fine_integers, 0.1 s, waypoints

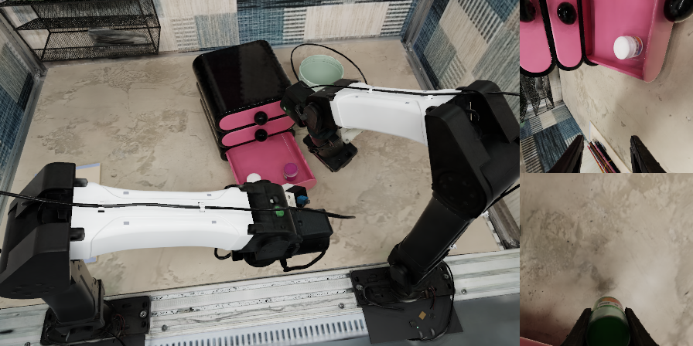R 284 -219 56, 19 -33 -93, -86 -52 1, 33. L 161 17 143, 74 19 -65, -63 -15 -76, 43. Camera -123 0 714, 51 -6 -86, -12 -99 0
28370,-21854,5619,25320,-14248,4878,3297,16066,1720,14338,-18617,14669,-6603,4340

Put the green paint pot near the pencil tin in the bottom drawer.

28177,-13975,11401,26322,-12502,4763,0,16014,1745,14302,-18625,14632,-6547,4258
